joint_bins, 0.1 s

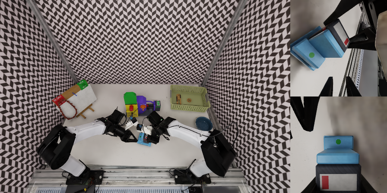R joints 42 85 52 -37 -12 -32, 211 -66 74, 9 37 -92, 97 -24 0, 54. L joints -34 91 47 -23 52 1, 185 23 92, -25 -79 -57, -61 -33 72, 20. Camera -111 -40 878, 63 0 -78, -1 -100 0

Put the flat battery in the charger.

128 129 126 131 128 128 132 128 128 128 128 128 128 54
